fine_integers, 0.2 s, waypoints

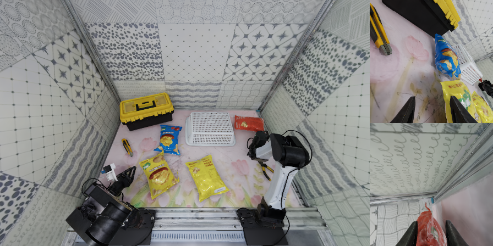R 463 -487 52, 68 -70 -21, -16 13 -98, 36. L 216 352 74, 90 -38 -22, -11 -68 73, 49. Camera -41 61 799, 63 0 -78, 0 -100 0
46320,-48723,5204,-8316,19705,-16167,3622,21623,35185,7360,19600,4444,13124,4851

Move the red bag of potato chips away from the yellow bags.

47084,-48346,5305,-7585,20200,-16640,3644,21643,35225,7348,19630,4414,13070,4905
